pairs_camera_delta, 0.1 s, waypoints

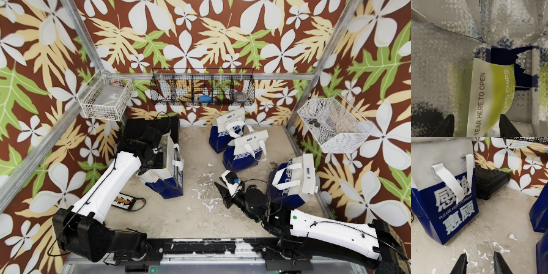R 56 182 653, -66 -39 65, 74 -52 43, 27. L -236 121 743, -14 32 94, 99 0 15, 45. Camera 839, -1 -66 -75

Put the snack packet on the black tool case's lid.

R: position x=+0 y=+0 z=+0 rotation rx=-0.1 ry=-0.1 rz=+0.3 grip=-1 | L: position x=+7 y=+13 z=+15 rotation rx=-0.2 ry=-0.9 rz=+1.5 grip=-7
